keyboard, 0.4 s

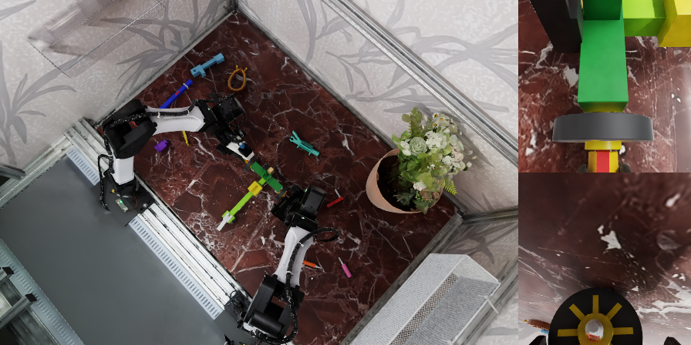R 82 1120 161, -27 82 50, -67 22 -71, 70. L -51 1131 299, 53 68 -50, -68 0 -73, 17. Camera 1166, 0 98 21, 100 0 0

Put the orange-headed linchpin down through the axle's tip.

R> x1 L> x17
